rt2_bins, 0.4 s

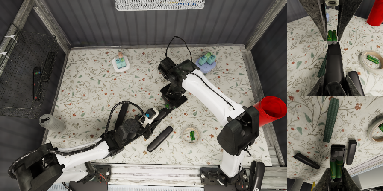R 289 -67 151, -11 16 -98, -76 -65 -2, 19. L 231 -6 120, 58 -70 -42, -77 -63 0, 33. Camera -1 -3 868, 42 7 -90, 2 -100 -6

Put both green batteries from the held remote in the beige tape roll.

0 125 114 129 123 120 162 255 128 128 129 128 128 128 255
